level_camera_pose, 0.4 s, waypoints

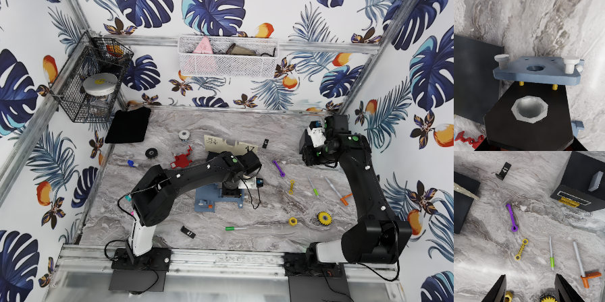R 322 717 465, -7 91 42, 99 0 15, 49. L 34 847 406, 1 97 23, -1 23 -97, 52. Camera 936, 2 83 56, 100 -2 0
R581679366493591542599500515049 L508712352501597523499523403052

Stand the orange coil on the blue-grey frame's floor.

R580679366493590542599500515050 L509713352500597525500525403036
